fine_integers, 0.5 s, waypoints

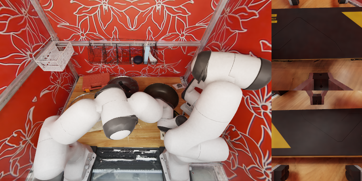R 265 -473 27, -26 29 -92, 78 62 -2, 78. L 177 -364 27, 18 -22 -96, -78 -62 0, 0. Camera -121 -51 876, 62 0 -78, 1 -100 0
26468,-47287,2652,-12021,-24894,-2180,7800,17740,-36408,2672,26938,-12960,3972,34

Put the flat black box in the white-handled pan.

26806,-47629,1883,-11832,-25010,-2411,7800,17959,-37024,2045,26933,-12815,4063,200
